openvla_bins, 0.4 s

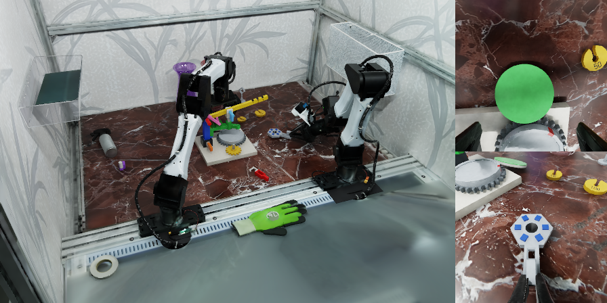R 258 -71 1478, -78 18 60, 43 -53 73, 9. L -21 -149 1501, 2 67 74, 94 -26 21, 93. Camera 861, 0 -80 -60

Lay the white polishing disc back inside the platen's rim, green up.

128 130 128 126 128 128 0 129 132 131 126 126 128 254
